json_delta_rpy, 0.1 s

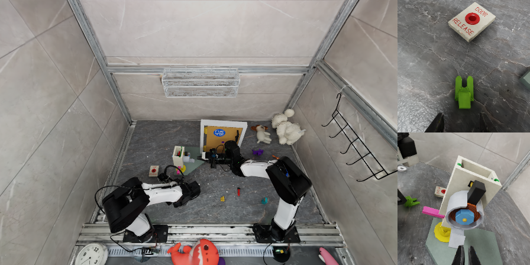R 326 55 155, 17 96 -22, 92 -7 39, 7. L 200 226 45, 50 50 -70, 71 -71 0, 35. Camera -120 63 901, 64 0 -77, 0 -100 0

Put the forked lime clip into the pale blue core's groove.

{"right": {"grip": 0.06}, "left": {"position": {"x": 1.5, "y": 0.2, "z": -2.0}, "rotation": {"roll": 0.1, "pitch": 0.1, "yaw": -0.5}, "grip": 0.36}}
